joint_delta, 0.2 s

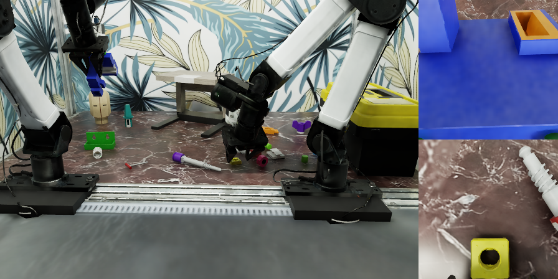R joints 63 74 25 -19 21 40, 163 -116 26, 46 16 -87, 32 -95 0, 50. L joints -12 62 69 -72 -4 -11, 234 269 232, 42 -1 -91, -1 -100 1, 26. Camera -658 -73 354, 95 4 -32, 4 -100 0

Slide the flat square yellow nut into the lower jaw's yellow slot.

R490515494534498486501 L500500500500500500474
